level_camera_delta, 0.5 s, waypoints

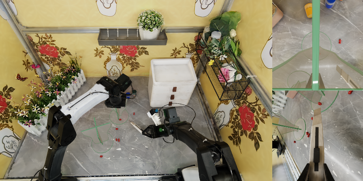R 56 800 375, -75 64 16, 64 66 41, 25. L -101 734 506, -1 96 27, 100 3 -5, 5. Camera 894, 0 76 64, 100 -1 0

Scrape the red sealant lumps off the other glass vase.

R500500500500500500475 L503492502502501498495
